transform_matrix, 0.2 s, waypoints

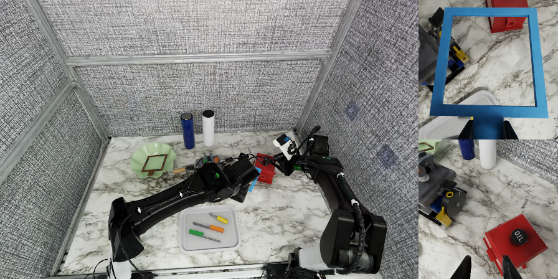R 371 -285 215, 61 53 -59, 64 -77 -2, 29. L 243 -105 233, 46 -30 -84, -52 -85 2, 27. Camera -124 6 885, 68 -3 -73, -5 -100 -1
right matrix: 0.458 0.642 0.615 0.371 0.366 -0.766 0.528 -0.285 0.810 -0.017 -0.586 0.215; gripper: 0.029
left matrix: 0.721 -0.522 0.456 0.243 -0.426 -0.853 -0.302 -0.105 0.547 0.023 -0.837 0.233; gripper: 0.027

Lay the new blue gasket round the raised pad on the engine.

right matrix: 0.457 0.642 0.615 0.371 0.366 -0.766 0.528 -0.285 0.811 -0.016 -0.585 0.215
left matrix: 0.805 -0.269 0.529 0.271 -0.207 -0.963 -0.174 -0.067 0.556 0.030 -0.831 0.260; gripper: 0.000
